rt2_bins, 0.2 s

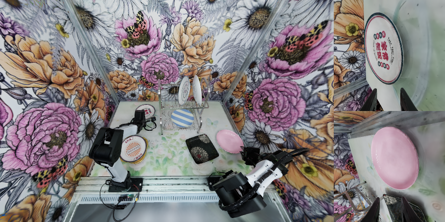R 167 -433 132, 70 -6 -71, -71 8 -70, 31. L 460 257 80, 77 6 -63, -62 -14 -77, 33. Camera -65 57 796, 65 -1 -76, -1 -100 0

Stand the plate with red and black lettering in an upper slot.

0 128 128 128 128 128 128 171 127 127 125 130 130 128 164
